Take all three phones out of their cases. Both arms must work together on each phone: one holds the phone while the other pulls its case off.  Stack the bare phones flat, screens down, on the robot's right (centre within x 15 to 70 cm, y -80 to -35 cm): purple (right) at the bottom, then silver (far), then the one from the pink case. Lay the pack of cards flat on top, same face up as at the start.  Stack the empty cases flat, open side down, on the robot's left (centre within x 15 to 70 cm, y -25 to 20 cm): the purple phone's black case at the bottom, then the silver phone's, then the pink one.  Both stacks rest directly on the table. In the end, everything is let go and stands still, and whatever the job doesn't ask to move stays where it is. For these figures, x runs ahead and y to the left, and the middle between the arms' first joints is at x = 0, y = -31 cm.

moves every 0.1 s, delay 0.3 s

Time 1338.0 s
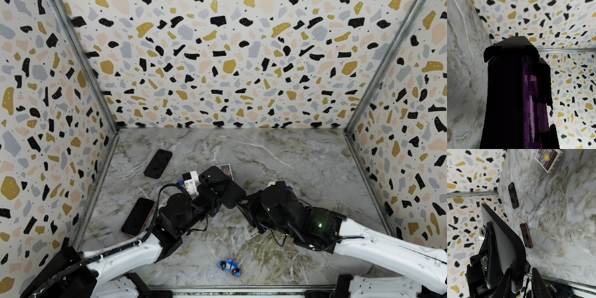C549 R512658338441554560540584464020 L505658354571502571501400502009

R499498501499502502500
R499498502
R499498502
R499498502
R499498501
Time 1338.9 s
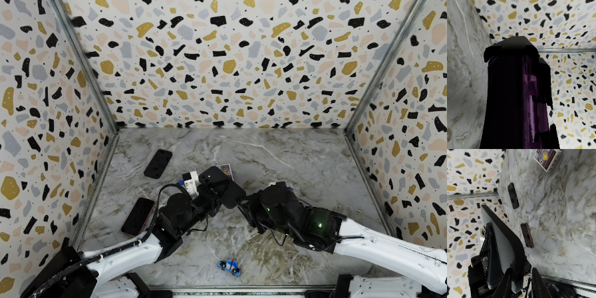C549 R512658338441554560538584461020 L505658354571502571501400502009

R499498501501500501480
R500500500500500500490 L500498500
R500501500501500499491
R500501500501500499491
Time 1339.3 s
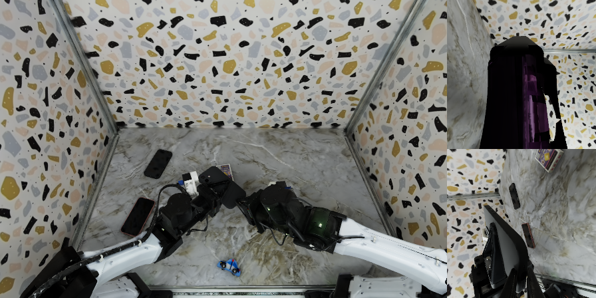C549 R512657338441554560537584461011 L505658354571503571501400503009

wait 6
R500500500500499499514
R501500500500499499510
R501500500500499500506
hold
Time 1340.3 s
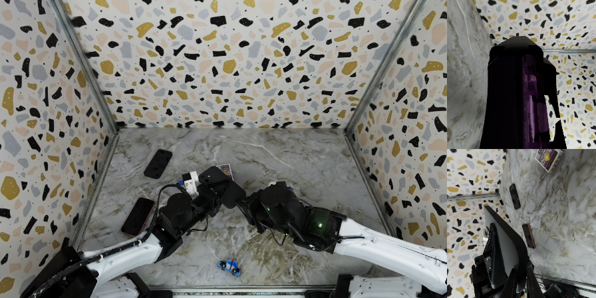C549 R512657338441553561537585462011 L505658354571503571501400503009

hold
hold
R500499498
R499499498
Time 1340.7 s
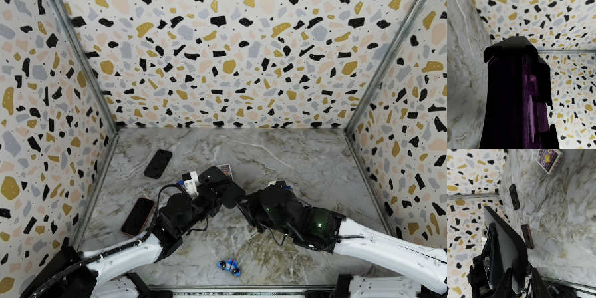C549 R512658339442554561539584463020 L505658354570502571501400503009

R499499498
R500499498
hold
hold
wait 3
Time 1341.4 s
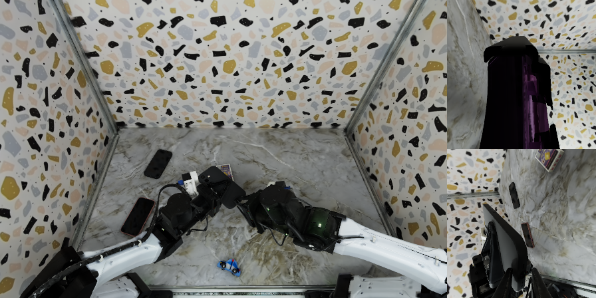C549 R512658338441554560538584462020 L505658354570502571501400503009

hold
hold
R500502500500501499480
R500502500500501499480
R500501500500500499491
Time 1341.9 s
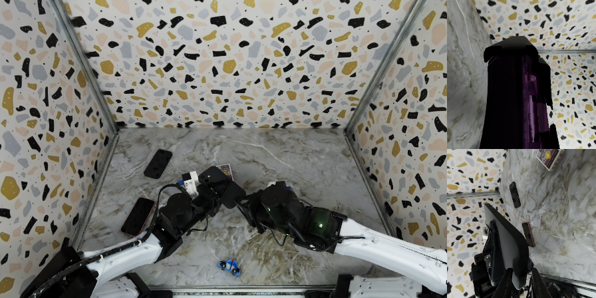C549 R512657338440553560538585462020 L505658354570502571501400503009

R500502501 L502498498
R499503500 L502497497
R499503500 L502497498
R499503500 L501498499
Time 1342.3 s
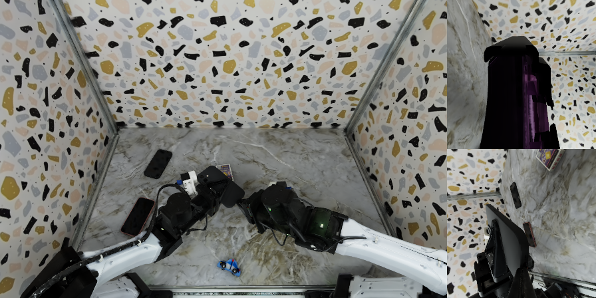C549 R512657338440553560536585462000 L504659355569503572502400503009

R499503500 L501498499
R500503500 L501498499
R500503500 L501498499
R500503501 L501498499
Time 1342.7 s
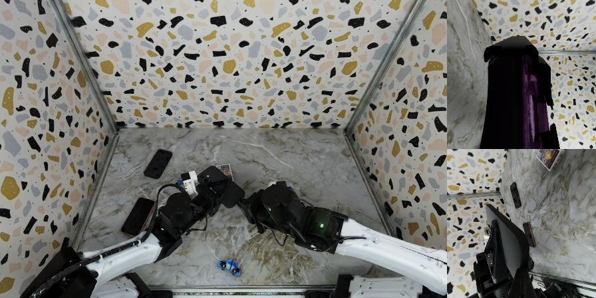C549 R512657338440553560537585462000 L504659355570503572502400503009

R500503500 L501498499
R500503500 L501498499
R500503500 L501498499
R500502500 L501498499
R500502500 L501498499
L501498499
L501497499
L501497499
L501498499
L501497499
R501501499500500500530 L501498499
R502500498500500500530 L501498499
R501497498500500501520 L501498499
R499491499502500503500 L503501497501503501492
R500491500502501504500 L503501497501503501492
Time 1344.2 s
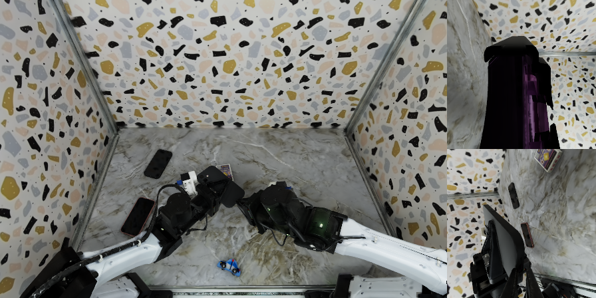C549 R513658338442555560539583461019 L504658356569503573501400503009

R500491500502501504500 L503501497501503501492
R500491501502501504500 L503501497
R500491501502501504500 L503501497
R500491501502501504500 L502501498
R500491501502501504500 L502501498
R499491502502501504500 L502501498
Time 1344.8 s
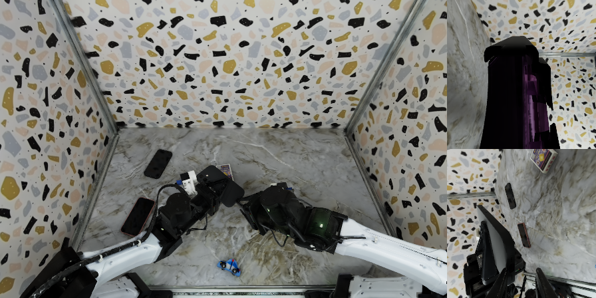C549 R513659337442556559541583461029 L504658356569502573501400503009

R499492502502501503500 L501503499
R499494502502501503500 L500504499
R499495502501501503500 L500505500
R500496502 L496507505498496502492
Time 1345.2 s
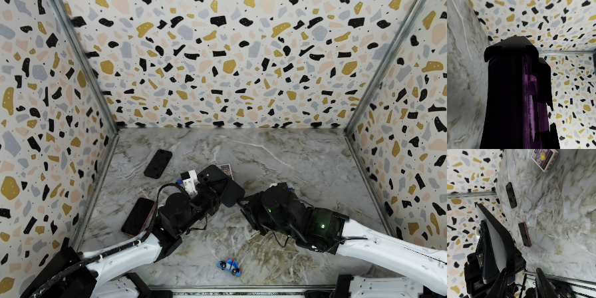C549 R513658337442556559540583461029 L504657355570501571500400501009

L489509511497491503492
L489509512497491503492
L490509511497492503492
L492509509497493503492
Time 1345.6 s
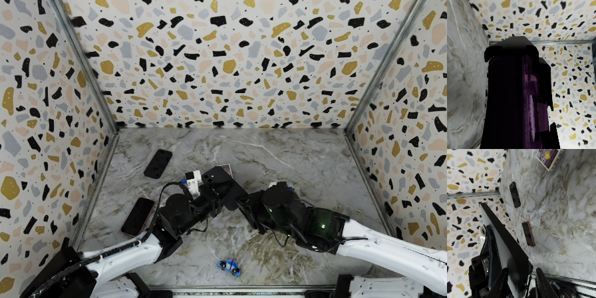C549 R512657337440553560537585462029 L507656352576499565499400499009

L493508507497494503492
L495506505498496502492
L497503503
hold
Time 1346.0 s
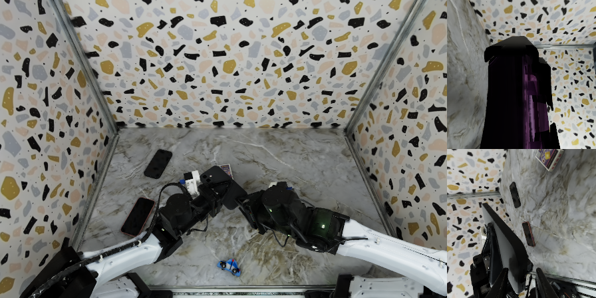C549 R512656337440553560537585462029 L506657353573501569500400501009

hold
L501498499
L501498499
L501498499
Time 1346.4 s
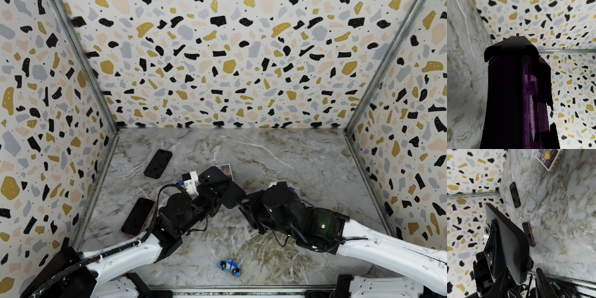C549 R512656337440553560537585462029 L505658354570503571502400503009

L501498499
R501502500 L501498499
R501502499
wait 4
R499501501496500495500
R498501502491500490500
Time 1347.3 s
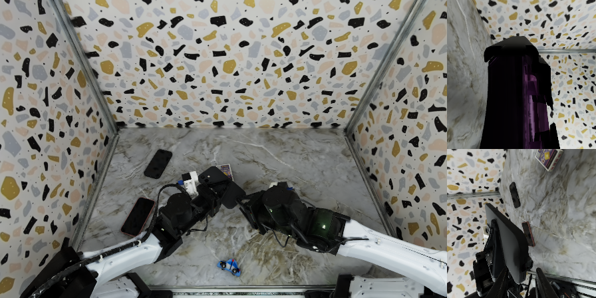C549 R513657337440553560537585462029 L505658354570503571502400503009

R495500504490500490500
R493499504491499492500
R495505501493498494500
R494507500495498496500
R493503500497498499500
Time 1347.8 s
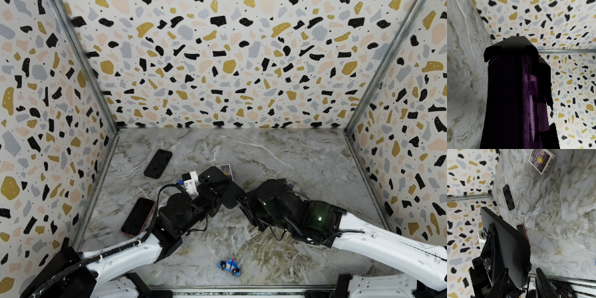C549 R513656339446561558543579457029 L505658354570503571502400503009

R493499500
R493497500
R493497500
R493497500
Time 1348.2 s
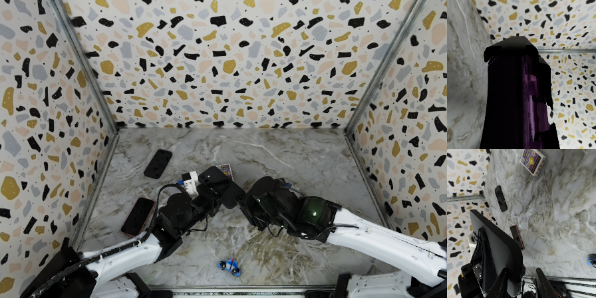C549 R513659339449566555547575454029 L505658354570503571502400503009

R493497500
R493496501
R495497501
R498497500
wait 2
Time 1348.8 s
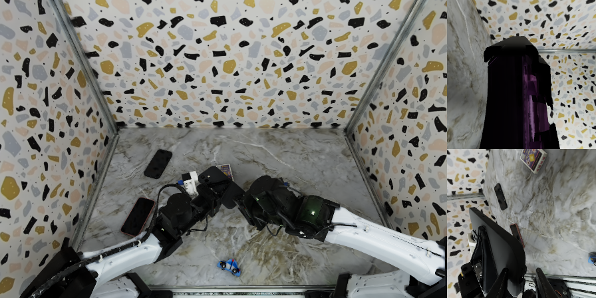C549 R511659339448566554547575454029 L505658354570503571502400502009

hold
R500499500500500500495
R500499500500500500495
R500499500500500500495
R500500500500500500495
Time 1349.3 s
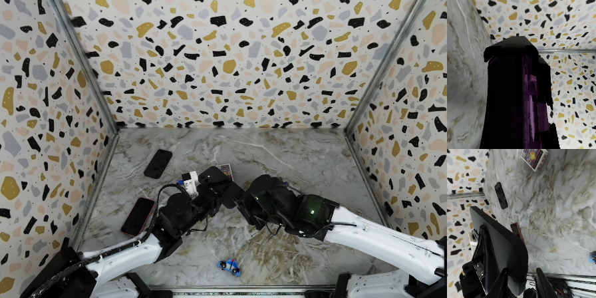C549 R511658339447566554547575453029 L505658354570503571502400502009

R500501500500500499495
R500501500500500499495
R500500500500500500495
R500501500500500500495
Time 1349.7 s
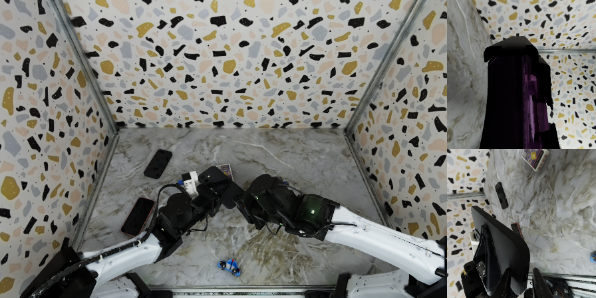C549 R511658339447566554547575454022 L505658354570503571502400502009

R500501500500500500495
R500501500500500500495
R500501500500500500495
R500502500500500499495
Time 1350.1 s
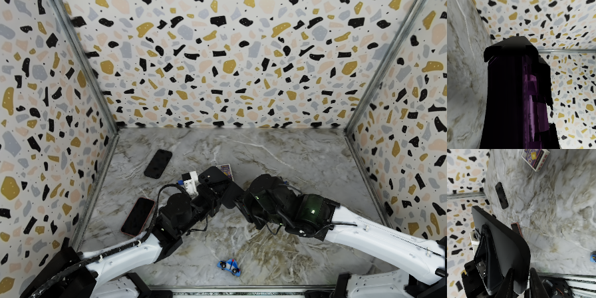C549 R511658339447566554547575454016 L505658354570503571502400502009

R500502500500500499509
hold
hold
hold
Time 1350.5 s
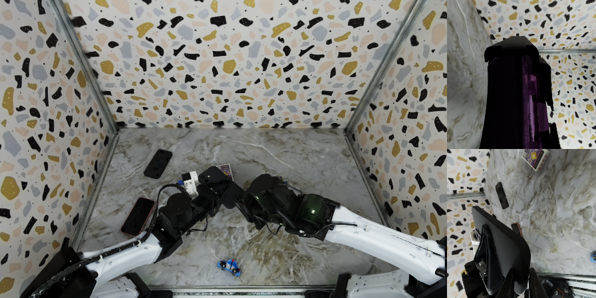C549 R511658339447566554546575454015 L505658354570503571502400502009

hold
L500499500500500500508
hold
hold
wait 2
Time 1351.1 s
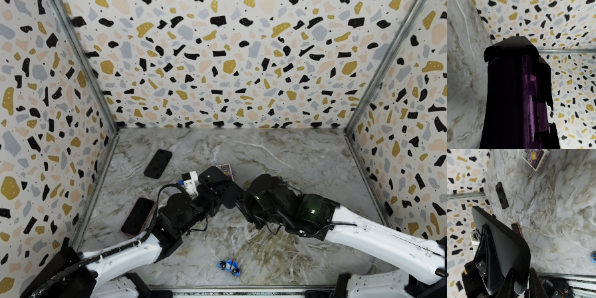C549 R511658339447566554546575454015 L505658354570503571502400502009

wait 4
R501501500500500500490
hold
R501501500500500500487
R501501499500500500488
R501501499500500500488
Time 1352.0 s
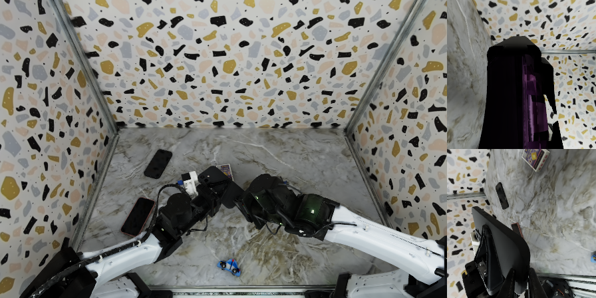C549 R511658339447566554546575454014 L505658355570503572502400503009

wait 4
R501502499
R501502499
R501502499
R501502500
R501502500
hold
hold
hold
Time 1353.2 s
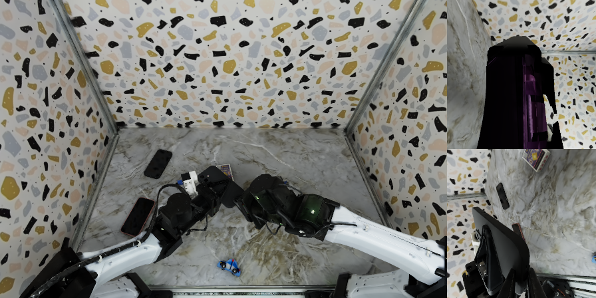C549 R511658339447565554546576454013 L504658355570503572502400503009

hold
L501500500500501499490
L500500500
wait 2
L502500499
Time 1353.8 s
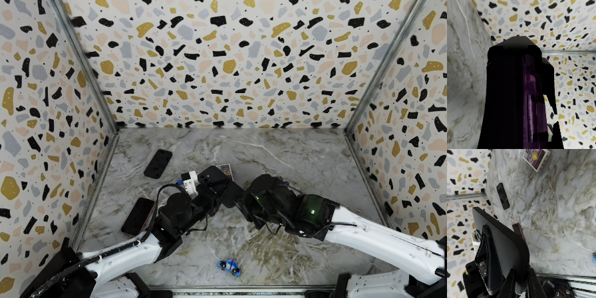C549 R511658339447565554545576454013 L504658355570503572502400503009

L501500499
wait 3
R501501499
R501501499
R501502499
R501502499
R501502499
R501502499
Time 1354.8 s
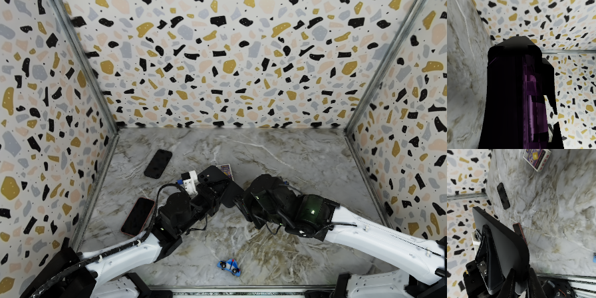C549 R511658339447565554545576454013 L504658355570503571502400502009

R501502499
R501502499
R501502499
R501502499498500497490
R501502499497500496490
R501502499496500495490
R501503499495500495490
R500504499496499496490
R500505499497499497490 L499502500501499503492
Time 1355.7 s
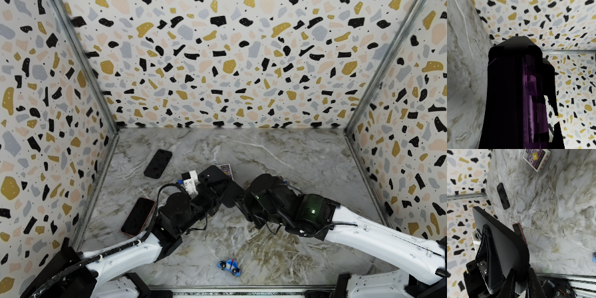C549 R511657339447565554546576453013 L505658355571502571500400503009

R500505499497500497490 L499503500501499503492
R501505500497500497490 L499503500501499503492
R500505500497500498490 L499503500501499503492
R500505499 L499503500501499503492
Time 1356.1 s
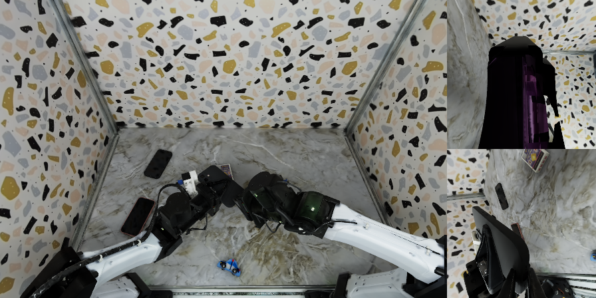C549 R511656339448567553547574453013 L505657355571502571499400504009

R500505500 L499503500501499503492
R500503500
R500503500
hold
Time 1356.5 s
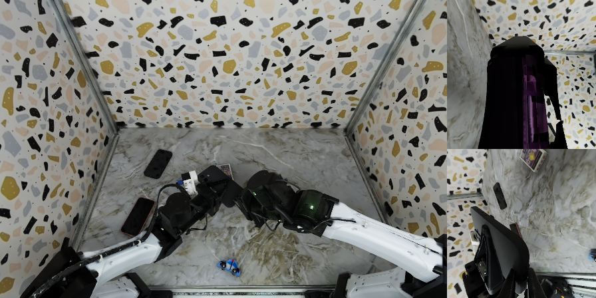C549 R511657339449568552548573452013 L505658355570502571499400503009

hold
hold
R500501500499500499490
R500500500498500498490
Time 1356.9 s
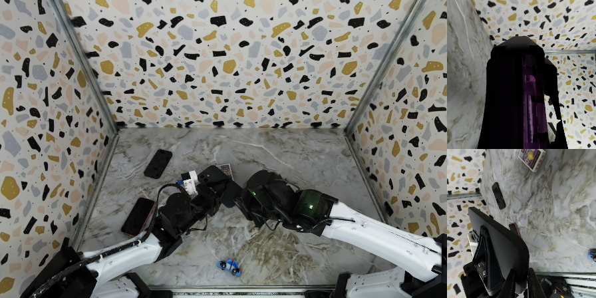C549 R511657339449569552548573451013 L504658355570502571501400502009

R500500500497500497490
R500500500497500496490
R501500499498500497490
hold
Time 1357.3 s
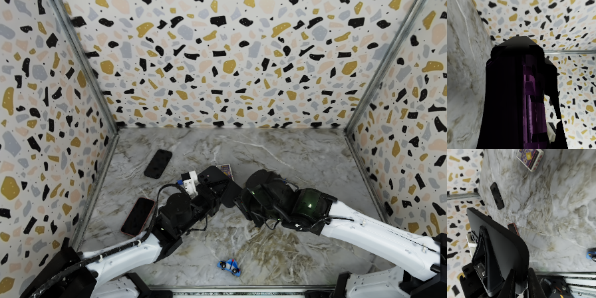C549 R511658339450570551549571450013 L504658355570503572502400502009

hold
hold
R500499500499500499490
R500500500498500498490
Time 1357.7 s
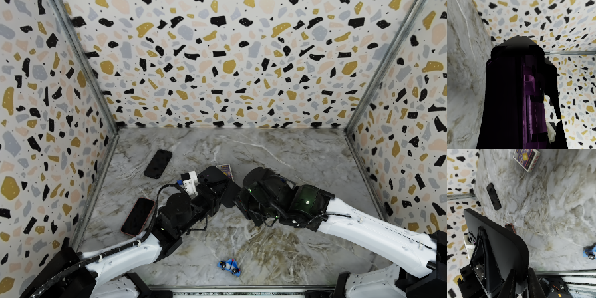C549 R511658339452573549551569448013 L504658355570503572502400503009

R500500500497499497490
R500500500497499497490
R500500500498499498490
hold
hold
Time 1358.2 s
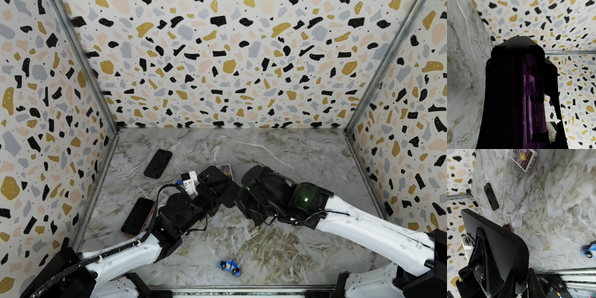C549 R511658339454575547553566447013 L504658355570503572502400503009

hold
R500500500499500499490
R500500500498500498490
R500500500497500497490
R500500500497500496490
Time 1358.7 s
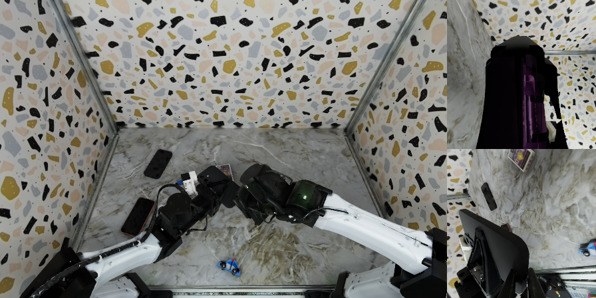C549 R511658339455576546553565446013 L504658355570503572502400503009

R500500500498500498490
hold
hold
hold
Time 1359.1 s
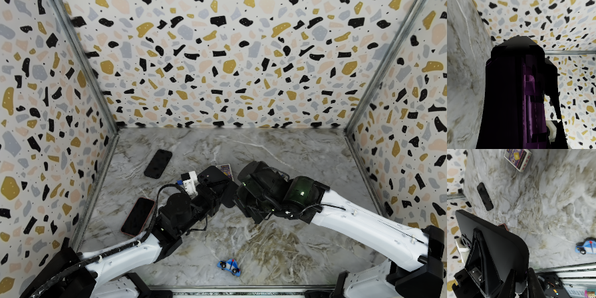C549 R511658339457579544556561444013 L504658355570503572502400503009

R500500500499500499490
R500500500498500498490
R500500500497500497490
R500500500497500496490
R499500500498500498490
R496497504 L501493501500500495492
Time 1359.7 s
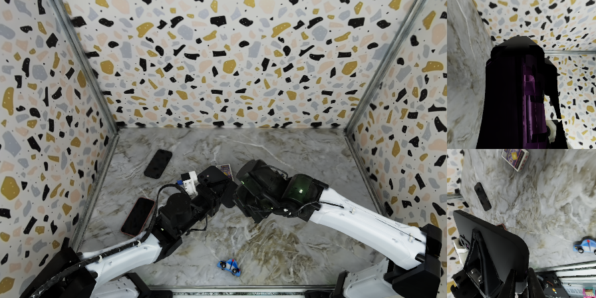C549 R511658339459581542557559443012 L504659355570503572502400502009

R496494505502503504500 L500490501500499494492
R495493506502503505500 L500489502500499494492
R495493506502504505500 L499489502500499494492
R495493506502504505500 L499489502501499494492
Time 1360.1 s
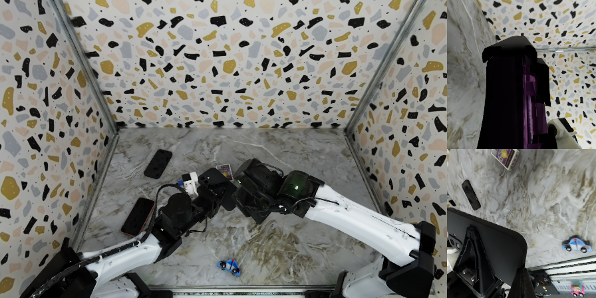C549 R512660337463585537563552442000 L505661354571507571507400502009

R495494506502504505500 L499489502501499495492
R495494506502504505500 L500489502502499496492
R495494506502504505500 L499489502503499496492
R495494506502504505500 L499488502503499496492
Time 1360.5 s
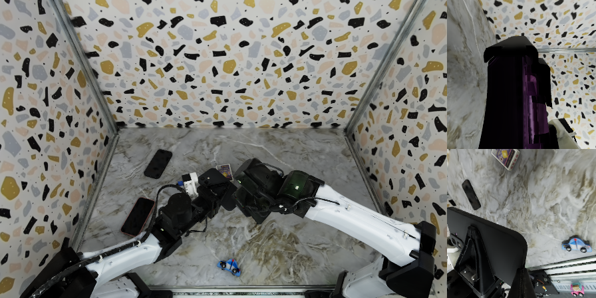C549 R512659337463585537563552442000 L505661354571507570506400504009

R495494506502504505500 L499488502504499497492
R495494506502504505500 L499488502504499497492
R495494506502504505500 L500488502504499497492
R495494506502504505500 L499488502504499497492
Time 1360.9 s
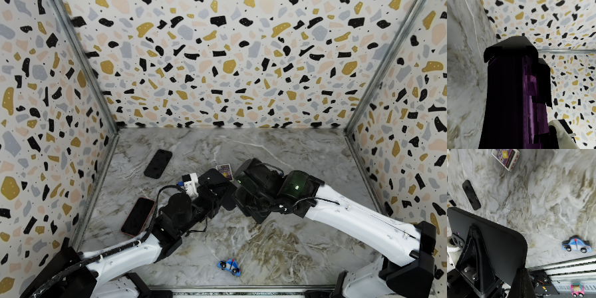C549 R512659337463585538563553442000 L505661354571507570505400506009

R495494505502503505500 L500488501504499497492
R497490503502504505500 L500488501504499497492
R500485501501504505500 L500488501504499497492
R502480498501503505500 L500488501504499497492
R504477496501503505500 L500490501504500498492
R505475495502503505500 L500494501
R501466498504504508500 L499511500499500505492
R495463502506504511500 L499528500494500510492
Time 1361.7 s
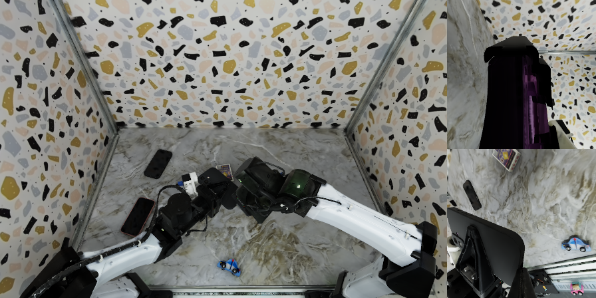C549 R513659337465586537564551442000 L505658355570502571499400503009

R492465505507504513500 L500533501493500511492
R490470507507504513500 L500533500493500511492
R489471507507504513500 L500531500493500510492
R488470508508504514500 L500529500493500508492
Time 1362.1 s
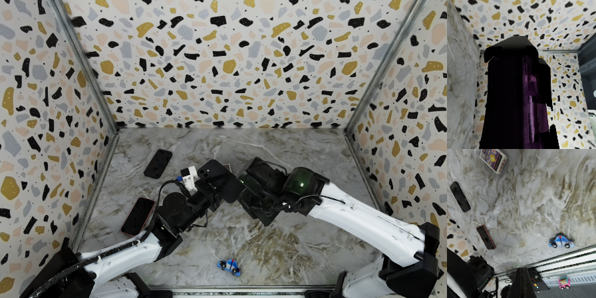C549 R517658334470589533566545440000 L505650355570492571492400496009

R488470508508504514500 L500525500494500506492
R488471508508503513500 L500519499495500504492
R489473508507503512500 L500511500497500503492
R492481507506502509500 L500504500
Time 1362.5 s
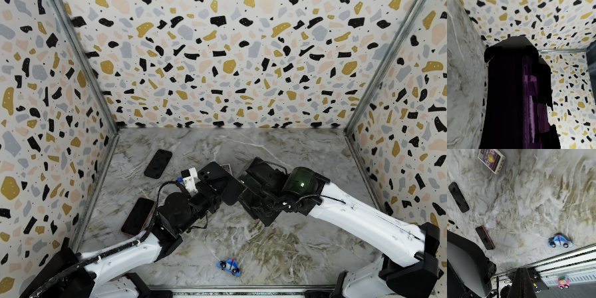C549 R518658334470589533566545439000 L505654355570498571498400498009

R494491506504501505500
R496498504
R498502502 L500498501
R500503501 L500498501
